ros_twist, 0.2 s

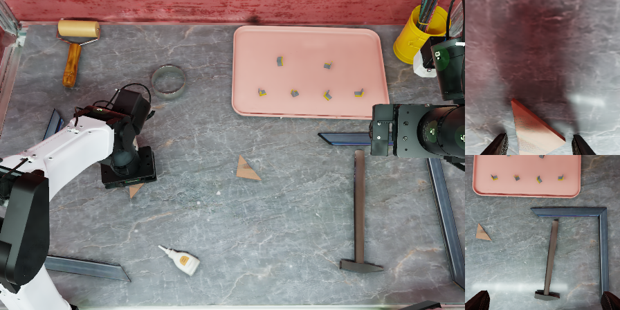R 276 -245 328, 47 -1 -88, -1 -100 1, 88. L 313 212 14, -1 0 -100, 19 -98 0, 51. Camera 15 13 836, 40 -1 -92, 0 -100 1

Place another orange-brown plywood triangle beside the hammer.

right_twist: {linear: {x: 0.026, y: 0.069, z: -0.082}, angular: {x: -0.03, y: 0.09, z: 0.19}}
right_gripper: {position: 0.083}
left_twist: {linear: {x: -0.004, y: 0.003, z: 0.069}, angular: {x: 0.00, y: 0.00, z: 0.00}}
left_gripper: {position: 0.052}
